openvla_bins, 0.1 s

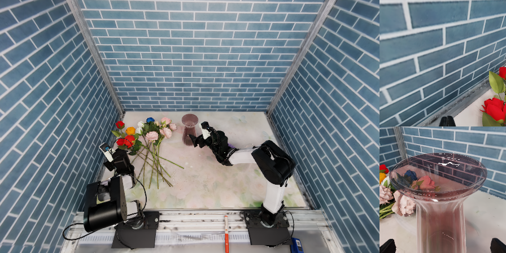R 45 33 913, -60 -47 65, 79 -45 40, 92. L -435 140 820, -79 -35 50, 60 -61 52, 0. Camera 876, 1 -65 -76

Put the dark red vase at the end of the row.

125 126 131 128 128 128 255 128 128 128 128 128 128 0
